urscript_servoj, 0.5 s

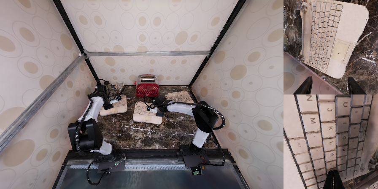R joints 38 106 66 -35 15 -41, 322 -99 39, 34 -4 -94, 92 -20 34, 0. L joints 5 91 72 -49 -1 79, 365 347 156, 39 4 -92, -87 -31 -38, 60. Camera -74 93 799, 64 -4 -77, -6 -100 0
servoj([0.6704, 1.8583, 1.1578, -0.6105, 0.2582, -0.7162]) # right
rq_move(255) # right
servoj([0.0955, 1.5803, 1.2598, -0.8509, -0.0099, 1.3717]) # left
rq_move(96) # left

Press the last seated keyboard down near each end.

servoj([0.7018, 1.8517, 1.2937, -0.7608, 0.2556, -0.6850]) # right
rq_move(94) # left
